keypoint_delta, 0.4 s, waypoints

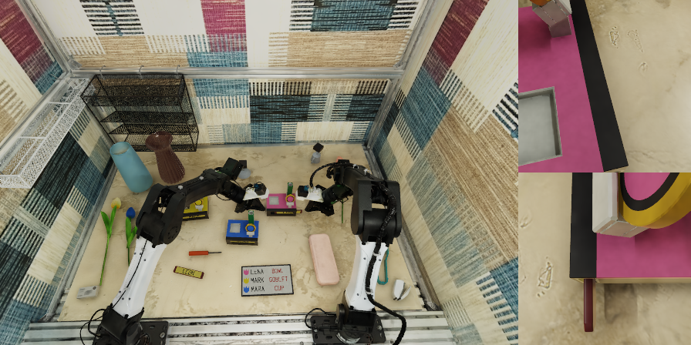R 175 854 507, -59 81 1, 2 1 100, 0. L 0 855 512, 79 58 -18, -22 0 -97, 0. Camera 887, -1 78 62, 100 1 0

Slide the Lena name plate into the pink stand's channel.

R492501500500500499500500499 L500500500500500500500500500
